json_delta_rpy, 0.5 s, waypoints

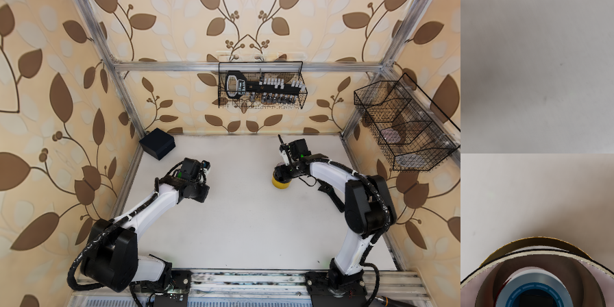R 422 -180 85, 45 16 -88, 34 -94 0, 81. L 305 182 120, 44 -20 -88, -41 -91 0, 22. Camera -138 55 888, 64 1 -77, 1 -100 -1

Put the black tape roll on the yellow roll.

{"right": {"position": {"x": -20.6, "y": -7.2, "z": 21.1}, "rotation": {"roll": 0.0, "pitch": 0.2, "yaw": 0.0}, "grip": 1.00}, "left": {"position": {"x": -0.1, "y": 0.0, "z": -0.1}, "grip": 0.22}}
